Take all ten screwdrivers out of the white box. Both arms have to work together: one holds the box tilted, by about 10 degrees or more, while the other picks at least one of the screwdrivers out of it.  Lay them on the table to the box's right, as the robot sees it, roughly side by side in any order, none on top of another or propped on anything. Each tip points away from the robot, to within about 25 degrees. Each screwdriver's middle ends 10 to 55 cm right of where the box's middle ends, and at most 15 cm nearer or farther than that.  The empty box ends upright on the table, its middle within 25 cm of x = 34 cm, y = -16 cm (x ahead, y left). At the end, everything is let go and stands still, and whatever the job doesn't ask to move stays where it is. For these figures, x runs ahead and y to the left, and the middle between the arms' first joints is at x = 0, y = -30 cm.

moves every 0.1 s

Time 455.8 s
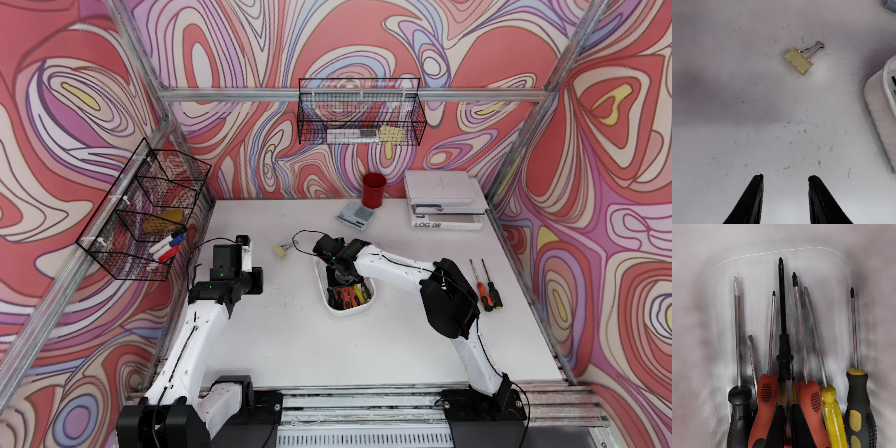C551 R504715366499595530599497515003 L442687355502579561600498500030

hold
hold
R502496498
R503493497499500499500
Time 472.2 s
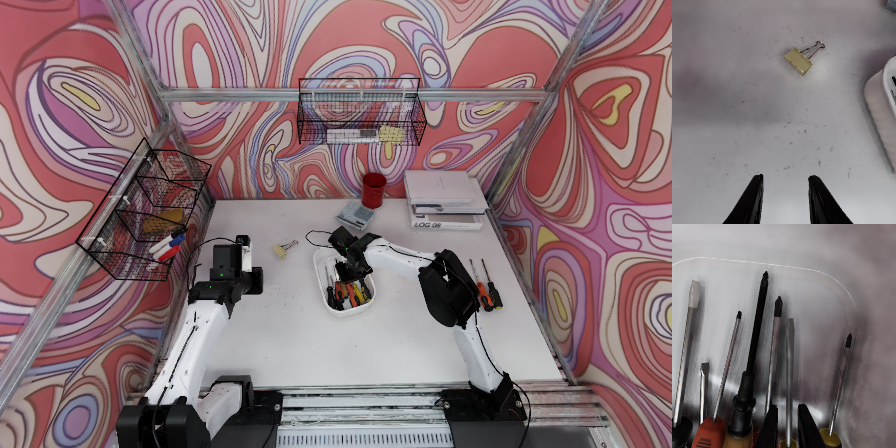C551 R510722374493597524593497538014 L442687355502579561600498500030

R502507497
R502507496
R502505497
R501503498
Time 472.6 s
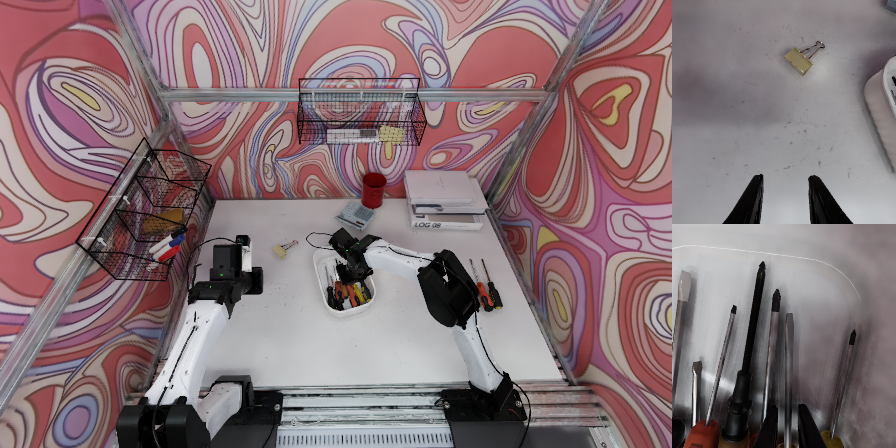C551 R511724374494597524592497538014 L442687355502579561600498500030

hold
hold
hold
hold
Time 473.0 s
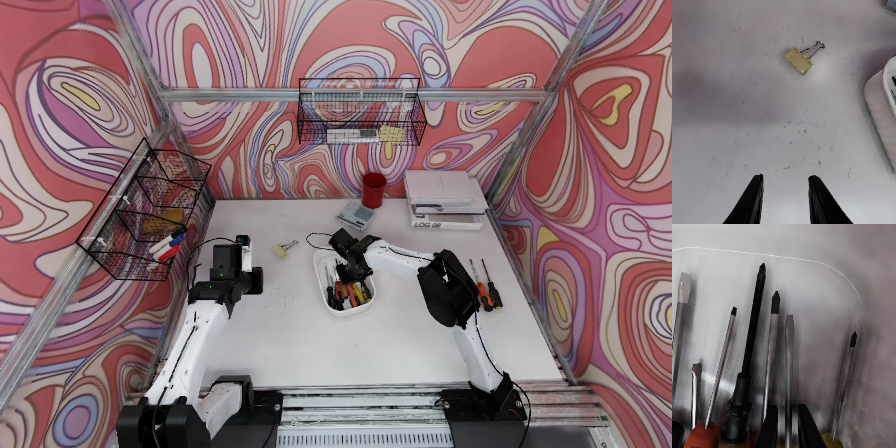C551 R510724374493597524592497538014 L442687355502579561600498500030

R501500499500500500486
R501500499500500500486
hold
hold
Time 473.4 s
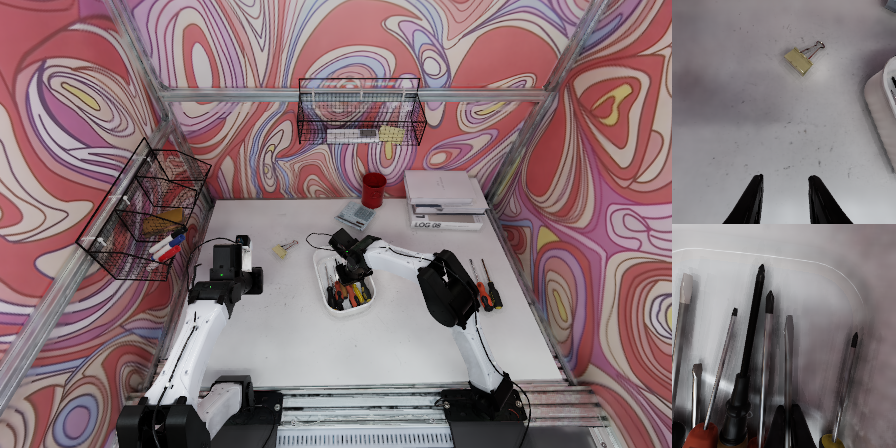C551 R510724374493597524592497538004 L442687355502579561600498500030

R502496498499500499500
R504492497498500498497
R502479498
R500467501
R498450504501501500497
R494437508503502502497
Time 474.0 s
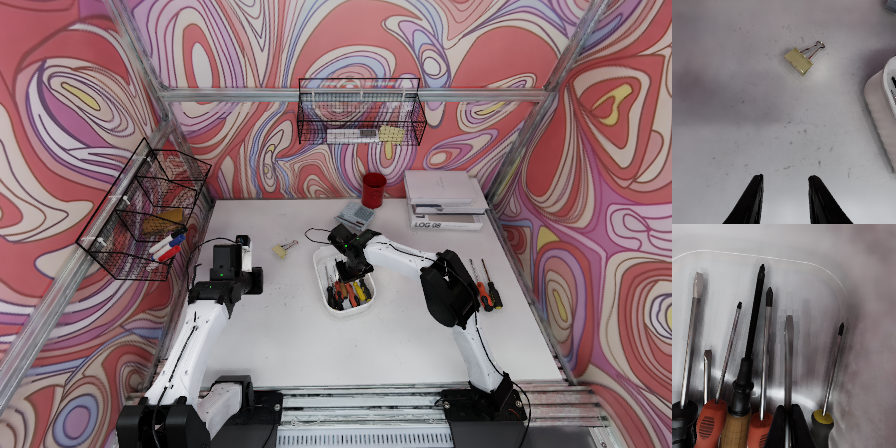C551 R511718373496598522592496538004 L442687355502579561600498500030

R498431506505504502497
R503425505506506502497
R518437507508508504497
R529446511510510506497
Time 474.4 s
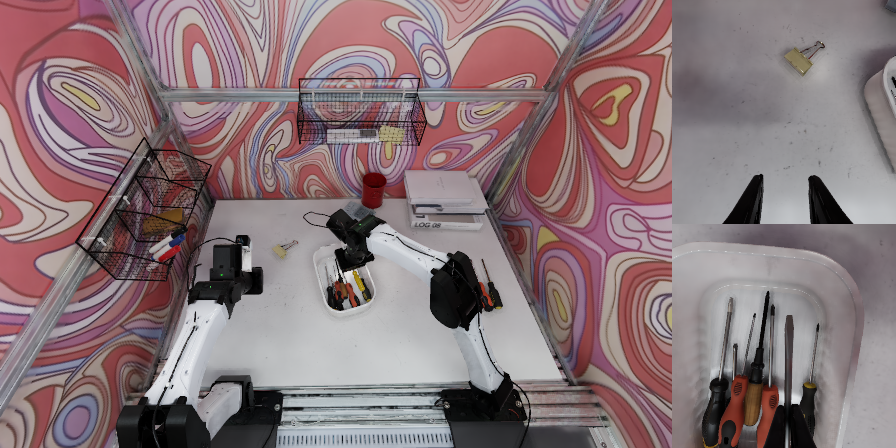C551 R511704374495597525594496534004 L442687355502579561600498500030

R540461511509511505497
R546474516509511505497
R546483517508511504497
R543487515508509504497
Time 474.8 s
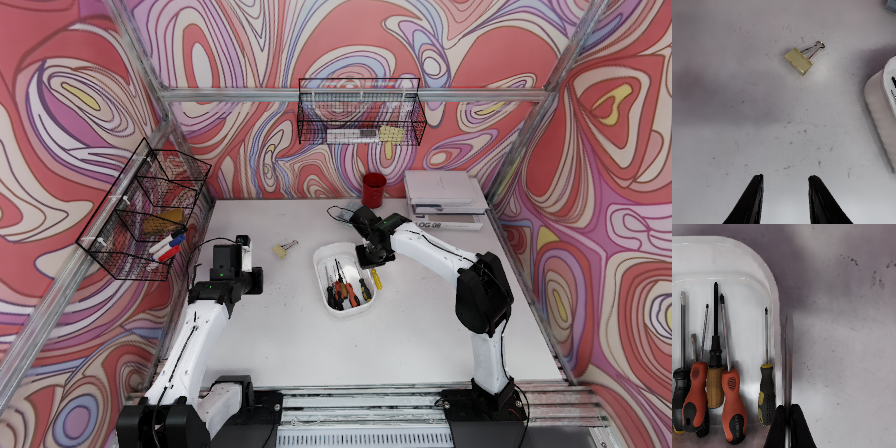C551 R527701374498596526597496523004 L442687355502579561600498500030

R539485515508507504497
R539484515509506504497
R526481515509503504497
R527484514509502504497
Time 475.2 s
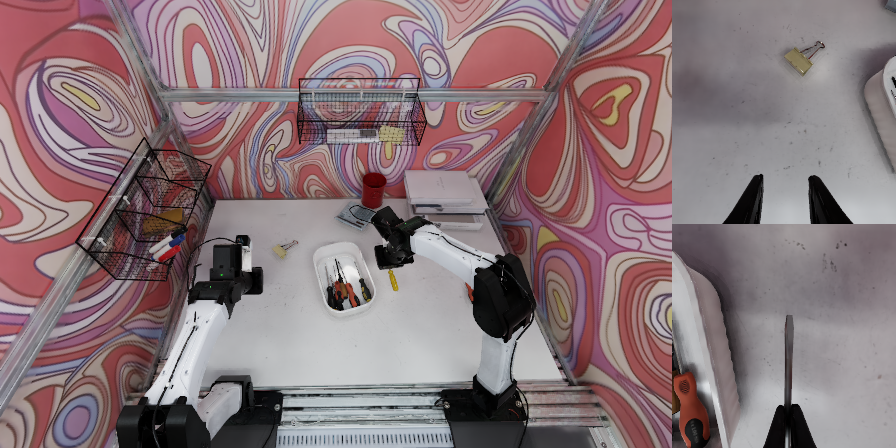C551 R540703375499596527599496515004 L442687355502579561600498500030

R529486513508501503497
R537490511507501503497
R529487513507501503497
R527487513508500503497
